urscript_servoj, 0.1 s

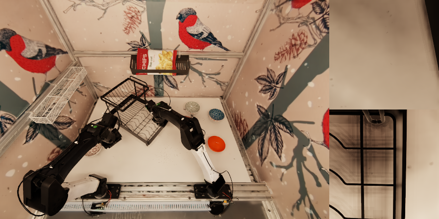R joints 40 137 123 -67 18 72, 415 -24 63, 29 -14 -95, -55 -83 -5, 40. L joints -16 67 54 -58 -4 -56, 239 248 135, 31 -1 -95, 61 -76 21, 33. Camera -139 -32 861, 65 -1 -76, 0 -100 1
servoj([0.6896, 2.3913, 2.1420, -1.1711, 0.3086, 1.2640]) # right
rq_move(144) # right
servoj([-0.2765, 1.1635, 0.9380, -1.0154, -0.0630, -0.9709]) # left
rq_move(164) # left

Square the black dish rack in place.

servoj([0.6829, 2.3967, 2.1080, -1.1562, 0.3353, 1.2626]) # right
rq_move(146) # right
servoj([-0.2565, 1.1402, 0.9192, -0.9840, 0.0215, -0.9416]) # left
rq_move(162) # left
